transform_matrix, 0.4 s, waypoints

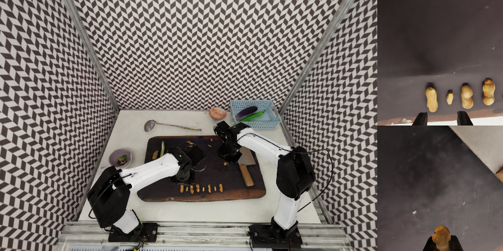R 301 -118 92, -2 -1 -100, -63 -77 2, 13. L 195 94 93, 8 -3 -100, -4 -100 3, 29. Camera -101 74 865, 63 0 -77, 1 -100 1
right matrix: 0.774 -0.633 -0.020 0.301 -0.634 -0.773 -0.012 -0.118 -0.007 0.022 -1.000 0.092; gripper: 0.013
left matrix: 0.996 -0.041 0.077 0.195 -0.039 -0.999 -0.031 0.094 0.078 0.028 -0.997 0.093; gripper: 0.029

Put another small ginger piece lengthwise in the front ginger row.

right matrix: 0.987 -0.159 0.004 0.214 -0.159 -0.987 -0.002 -0.118 0.004 0.002 -1.000 0.087; gripper: 0.000
left matrix: 0.866 -0.500 0.036 0.307 -0.500 -0.866 -0.007 0.084 0.034 -0.012 -0.999 0.100
